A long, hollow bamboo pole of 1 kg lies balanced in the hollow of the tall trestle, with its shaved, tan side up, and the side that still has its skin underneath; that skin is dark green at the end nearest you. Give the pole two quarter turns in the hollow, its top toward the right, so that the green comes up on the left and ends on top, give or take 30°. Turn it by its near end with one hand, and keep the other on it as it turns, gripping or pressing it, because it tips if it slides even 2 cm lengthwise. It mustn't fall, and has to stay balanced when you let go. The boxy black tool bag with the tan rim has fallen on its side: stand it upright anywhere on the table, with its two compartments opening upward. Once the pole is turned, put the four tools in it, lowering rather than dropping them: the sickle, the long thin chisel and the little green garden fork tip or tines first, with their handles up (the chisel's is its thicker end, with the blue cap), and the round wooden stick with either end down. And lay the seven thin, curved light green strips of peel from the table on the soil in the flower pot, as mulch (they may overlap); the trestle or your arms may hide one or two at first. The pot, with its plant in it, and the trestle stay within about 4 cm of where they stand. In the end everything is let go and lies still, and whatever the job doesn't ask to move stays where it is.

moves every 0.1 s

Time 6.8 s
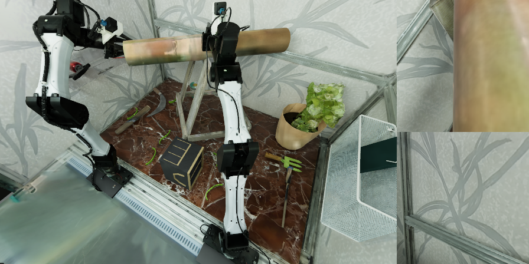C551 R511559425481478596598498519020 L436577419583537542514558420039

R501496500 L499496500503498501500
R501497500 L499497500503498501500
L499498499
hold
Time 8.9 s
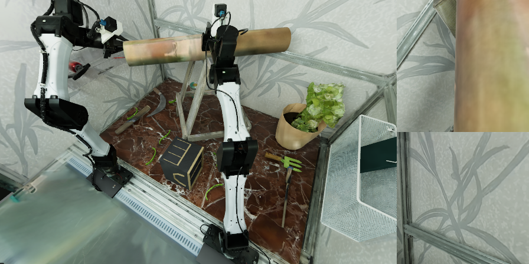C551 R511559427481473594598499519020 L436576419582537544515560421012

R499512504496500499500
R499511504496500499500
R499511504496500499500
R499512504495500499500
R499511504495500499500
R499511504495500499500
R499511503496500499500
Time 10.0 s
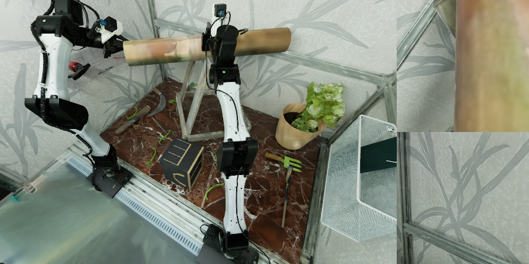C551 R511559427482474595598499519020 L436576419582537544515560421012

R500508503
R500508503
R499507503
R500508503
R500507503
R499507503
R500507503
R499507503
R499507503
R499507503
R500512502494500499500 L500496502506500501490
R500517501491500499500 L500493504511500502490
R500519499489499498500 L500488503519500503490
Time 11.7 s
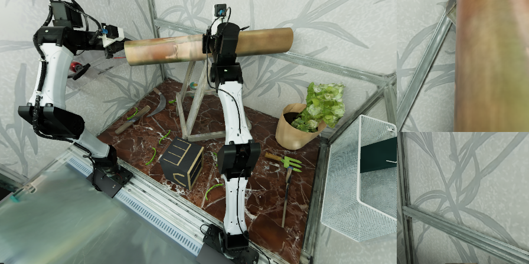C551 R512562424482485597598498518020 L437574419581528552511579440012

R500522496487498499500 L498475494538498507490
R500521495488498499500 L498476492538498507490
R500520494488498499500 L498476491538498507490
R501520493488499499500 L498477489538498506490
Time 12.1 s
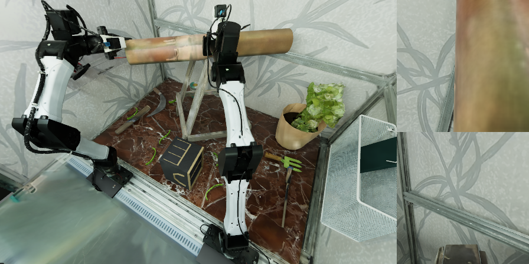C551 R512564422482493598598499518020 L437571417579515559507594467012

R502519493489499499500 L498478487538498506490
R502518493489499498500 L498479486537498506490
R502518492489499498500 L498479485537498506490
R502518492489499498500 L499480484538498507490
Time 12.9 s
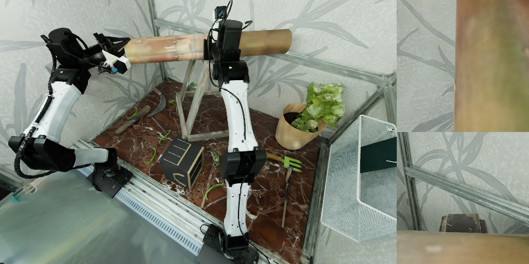C551 R512568416482507598598499518020 L438569412578487561496596526012

R503518494490499498500 L500486478537499507490
R503515496492499498500 L500489479533499506490
R502513498494499499500 L500492480530499506490
R502509500496499499500 L499498484522500505490
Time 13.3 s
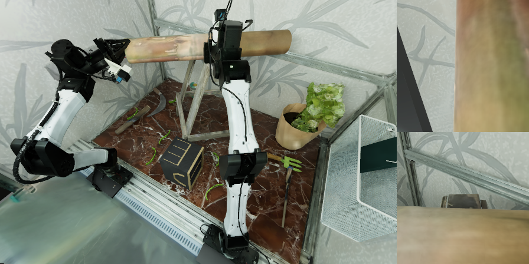C551 R513571414482515597598500519020 L439568409579475556491586551012

R502506502 L499502489514500504490
R502503503 L499502491509500503490
R502501504 L499501491505500502490
R502498505 L498501493503500502490
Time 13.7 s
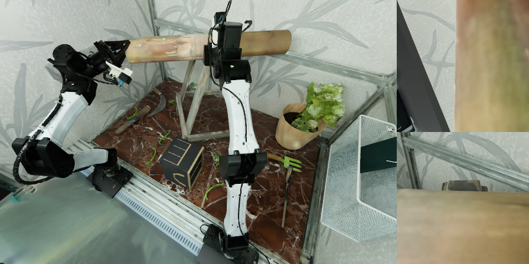C551 R513574413482521596598500519020 L439569408579471554490580559012

R502495506504499500500 L498501493
R501494506504499500500 L498501494
R501493506504499500500 L498501494
R500493506505499500500 L499501493
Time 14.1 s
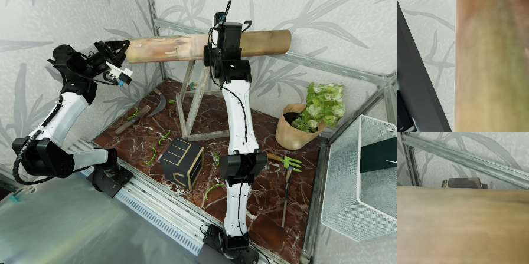C551 R513575412482522596598500519020 L439569408579471553489580560012

R500493506505499500500 L500501494
R500493506505499500500 L500501494
R500493506505499500500 L500500496
R500493506505499500500 L499499497
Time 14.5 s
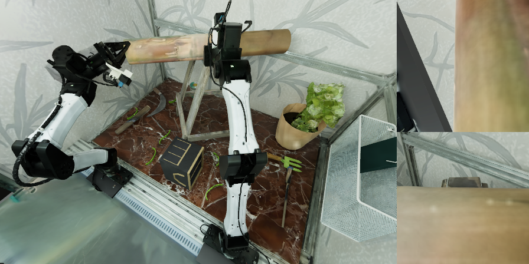C551 R513575412482522596598500519020 L439569407580472553488579560012

R500493506505499500500 L499499498
R500493506505499500500 L499499499
R500493506505499500500
R500493506505499500500 L499498500
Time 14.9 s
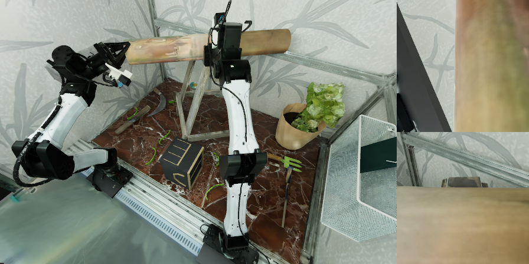C551 R513575412482522596598500519020 L439569406580472553488579560012

R500493506505499500500 L499498500
R500492506505499500500
R500492506505499500500
R500492506505499500500 L499498500
R500492506505499500500 L499498500
R500492506505499500500 L499498500
R501478503512499501500 L499498500500500499529
R501464499518499502500 L499498500500500499529
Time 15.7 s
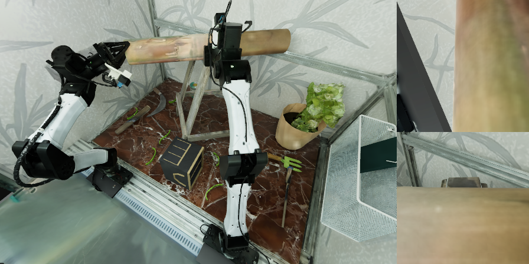C551 R513575412482521596598500519020 L439569406580472552488579560029

R500456501522499502500 L500500500498500499522
R500448502525499503500 L504504503496502499500
R499442507529499504500 L496512506481503498500
R499437511532500505500 L488517508467505496500
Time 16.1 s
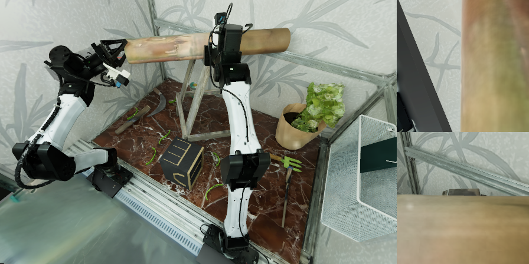C551 R513573413481515597598500519020 L438569405580472552490580559040

R498437513533500505500 L482520512453504493500
R498440514533500505500 L483521512444504491500
R499447515531500504500 L489524513440504490500
R499456514527500504500 L493527514439503490500
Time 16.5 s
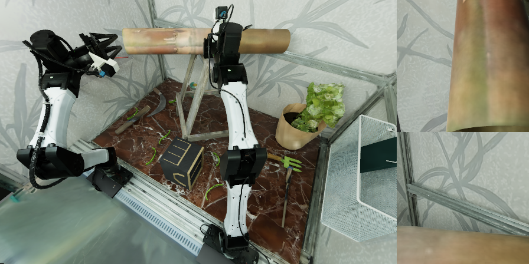C551 R512565420481494598598500519020 L431566406579490561496598521040

R499465512521500503500 L496535518436502490500
R498473511516500502500 L498538517436501490500
R499479509513500501500 L499537512440501490500
R498480505511500501500 L500534507443501491500
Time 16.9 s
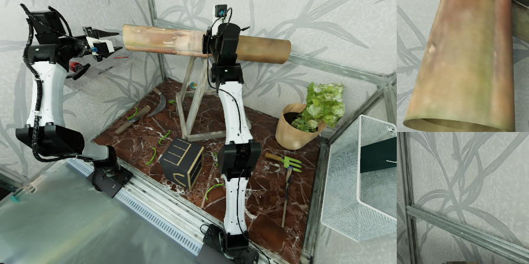C551 R511562425480483597598500520020 L429570413579515560506595469040

R500482501509501501500 L501533504447501491500
R500483499507501501500 L503526499452501492500
R500485497506500500500 L505525500457501492500
R500486496506500500500 L506522502461500493500
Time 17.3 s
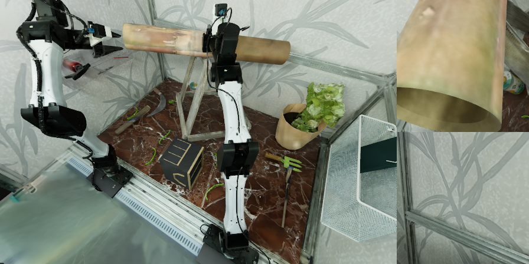C551 R511561426481481596598500520020 L428573416580531552513575436040

R500486495505500500500 L511518507470500494500
R500486495505500500500 L516512510480499496500
R500487495505500500500 L520509508488500498500
R500487495505500500500 L519505508494500499500
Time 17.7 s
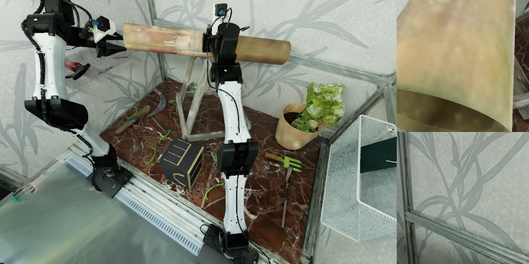C551 R511561426481481596598500520020 L430575419579537549518563424040

R500488495505500500500 L520504506496503499500
R500488496504500500500 L524504502497506498500
R499490496503500500500 L521505501497508498500
R499493496 L518505501498508497500
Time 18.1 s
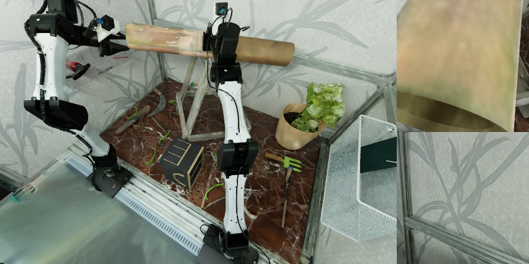C551 R511559426481478596598499519020 L432575420577538550518563424040

R499494496 L516505500497507497500
R499494496 L516505500497507497500
R499494496 L516505500497508497500
R499494496 L516505500497508497500
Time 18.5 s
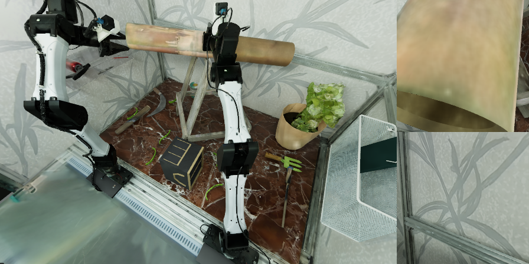C551 R511559426481478596598499519020 L432575420577538551519562424040

R499495496 L516505500497508497500
R499495496 L516505500497508497500
R499495497 L516505500497508497500
R499495497 L516505500497508497500
R499495497 L516505500498508497500
R499495497 L516505500498508497500
R499495497 L516505500497508497500
R499495497 L516505500497508497500
R500495497 L516505500497508497500
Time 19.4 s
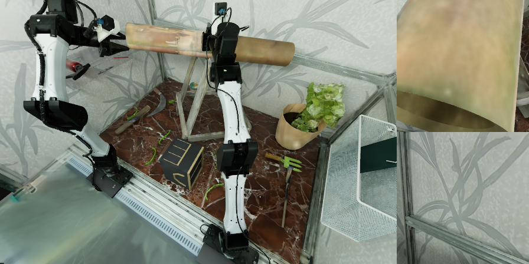C551 R511559426481478596598499520020 L432575420577538551519562424040

R501495497 L516505500497508497500
R503495498 L516505500497508498500
R503495498 L516505500497509498500
R503498500 L512506498497509497500
R504502501 L509506496496510497500
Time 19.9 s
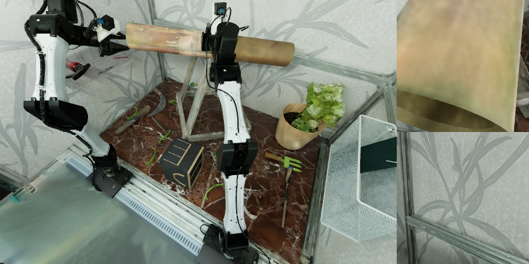C551 R510559426481478596598499520020 L432574420577538551519563424040

R504507504500501500500 L504507495496510497500
R505511505498501500500 L499507494496510498500
R505511505 L497508494497508498500
R505510505 L495509494497504499500
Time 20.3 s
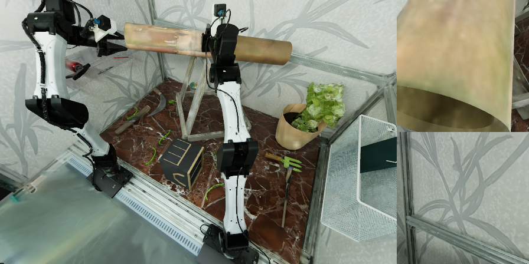C551 R510560426481478596598499520020 L431574419579538548517562424040

R505508504 L497511491497502500500
R505507503 L498513488497501500500
R504507503 L499513484498501500500
R504507503 L500513484499500501500
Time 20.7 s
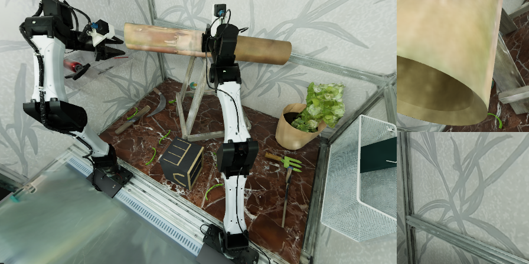C551 R510560426481478596598499520020 L428578415578539549518561423040

R503507503 L501513485500499501500
R502507503 L501515488499498502500
R502507503 L500516489498497502500
R502507503 L499515491498496502500
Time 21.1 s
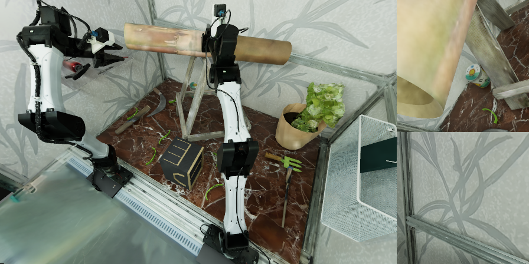C551 R510560426481478596598499520020 L428581410576540552520562424040

R502507503 L499516492497496502500
R502507503 L499515492497495502500
R502507503 L496514492496495502500
R502507503 L494513492495496502500
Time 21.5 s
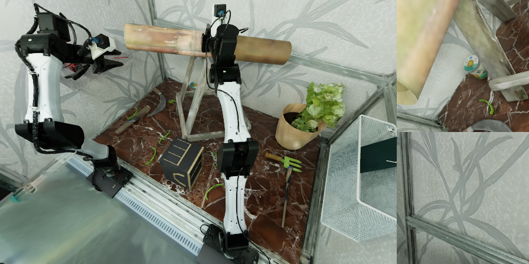C551 R510560426480478595598499520020 L427583406572541556523562425040

R502507503 L490510494495496503500
R502506503 L487510496494496503500
R502506503 L486506497494496503500
R502506503 L487502498495497503500
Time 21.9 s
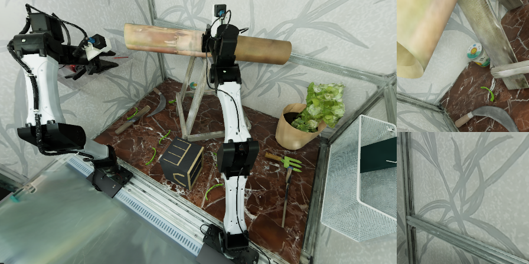C551 R510561426480478595598499520020 L422583405566543561528562426040

R501506503 L490500502495498502500
R501505503 L493499505496498501500
R501505503 L497502504496500501500
R501504502 L499505502496501501500
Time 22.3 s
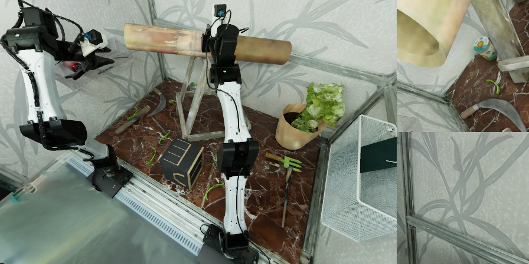C551 R510561426480478596598499520020 L419580406563544564529562427040

R501503502 L500507501496502500500
R501503502 L501508502496502500500
R501503502 L501508502496502500500
R501503502 L502507502497502500500
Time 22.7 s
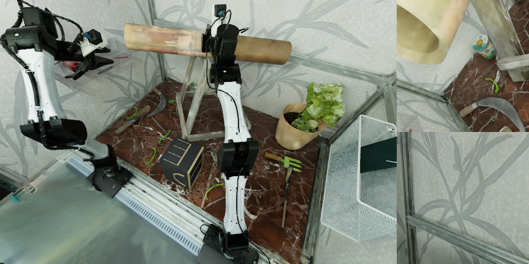C551 R510561426480478596598499520020 L419580405563545564530562427040

R501503502 L502506502497502500500
R501503502 L502504501
R501503502 L501503500
R501503502
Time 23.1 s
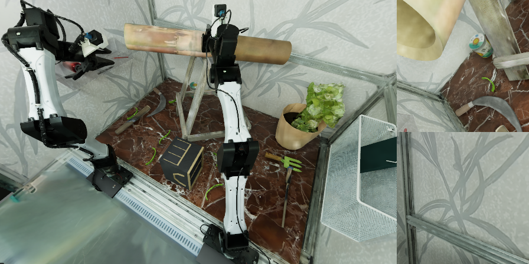C551 R510561426480478596598499520020 L419582406563547562529560425040

R501503502
R501503502
R501503502
R501503502 L505489508508508498506
R501503502 L510477516515515496506
R501503502 L513469524519520494500
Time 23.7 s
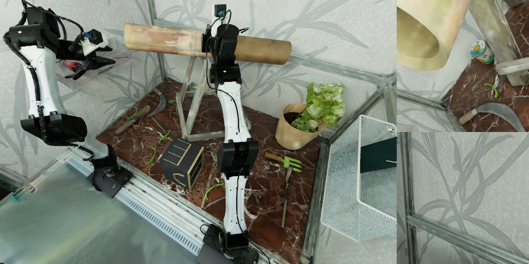C551 R510561426480478596598499520020 L420580409568543559525563426046

R501503502 L513465527521521494500
R501503502 L513466525520520494500
R501503502 L513466522520519494500
R501503502 L513469519518517494500
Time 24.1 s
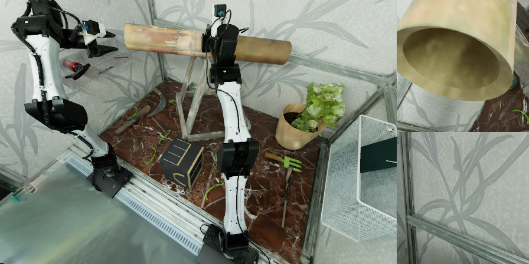C551 R510561426480478596598499520020 L423572419580530553516573434046

R501503502 L512470519516516495500
R501503502 L512473519513513495500
R501503502 L512475519511511496500
R501502501 L514481517507506497500
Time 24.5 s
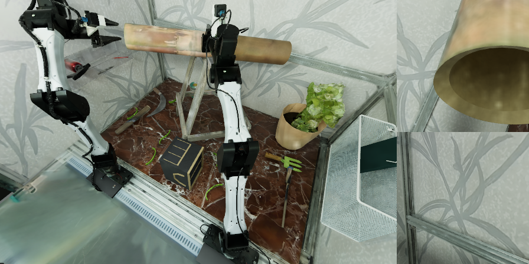C551 R510561426480478596598499520020 L426566426586521546511581442046

R501502502 L515482516505502498500
R501502502 L518487511503500498500
R500502501 L517490510503498499500
R500502501 L516495508502498499500
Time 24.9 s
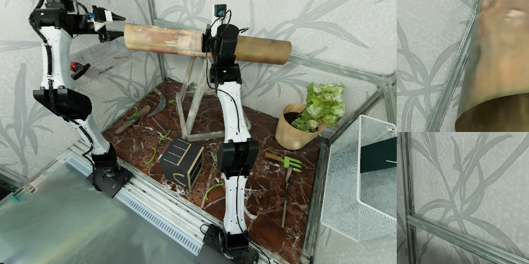C551 R510561426480478596598499520020 L433564430588519543510582444046

R501502501 L514496505501497499500
R500502502 L513494500502497499500
R501503502 L512492497503497499500
R500502501 L510493496502498499500
